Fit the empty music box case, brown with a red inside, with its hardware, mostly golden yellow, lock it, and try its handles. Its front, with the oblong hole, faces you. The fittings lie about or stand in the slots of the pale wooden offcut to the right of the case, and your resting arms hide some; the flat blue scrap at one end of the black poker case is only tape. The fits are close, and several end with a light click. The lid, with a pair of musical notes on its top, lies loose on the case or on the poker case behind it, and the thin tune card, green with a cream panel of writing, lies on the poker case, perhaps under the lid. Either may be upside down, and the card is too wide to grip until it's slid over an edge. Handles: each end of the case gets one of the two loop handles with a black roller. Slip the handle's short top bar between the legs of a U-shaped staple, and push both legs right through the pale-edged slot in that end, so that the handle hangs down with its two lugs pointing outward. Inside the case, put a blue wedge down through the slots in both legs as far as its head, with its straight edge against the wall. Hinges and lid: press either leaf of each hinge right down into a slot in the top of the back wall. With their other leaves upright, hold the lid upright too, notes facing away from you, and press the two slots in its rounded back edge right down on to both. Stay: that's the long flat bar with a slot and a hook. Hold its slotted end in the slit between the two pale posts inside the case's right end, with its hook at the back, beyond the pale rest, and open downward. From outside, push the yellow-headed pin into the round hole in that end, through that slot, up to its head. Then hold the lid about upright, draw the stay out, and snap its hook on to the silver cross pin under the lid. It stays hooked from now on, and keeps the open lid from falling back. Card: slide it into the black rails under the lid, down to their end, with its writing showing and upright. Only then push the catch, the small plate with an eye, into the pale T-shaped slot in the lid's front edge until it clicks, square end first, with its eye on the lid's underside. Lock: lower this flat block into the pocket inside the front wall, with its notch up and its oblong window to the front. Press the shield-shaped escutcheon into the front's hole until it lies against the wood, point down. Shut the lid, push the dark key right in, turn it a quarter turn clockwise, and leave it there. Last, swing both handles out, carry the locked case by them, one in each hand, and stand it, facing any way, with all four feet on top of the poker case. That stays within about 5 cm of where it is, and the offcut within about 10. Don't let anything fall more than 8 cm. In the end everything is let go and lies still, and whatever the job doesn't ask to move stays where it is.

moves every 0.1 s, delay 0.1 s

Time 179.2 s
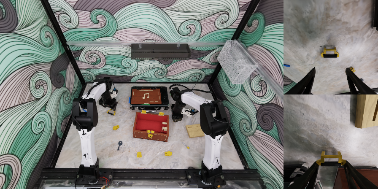C549 R560712374498600501492501400062 L444702388500600499593500462074

R502520495497503499490
R502521493496502498490
R502519493496501498490
R503518492496501498490
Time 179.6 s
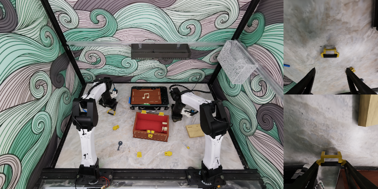C549 R560713375498600503489503401062 L444702388500600499593500462074

R503518491495501498490
R503518491495501498490
R503516491495501498490
R503515492495500498490
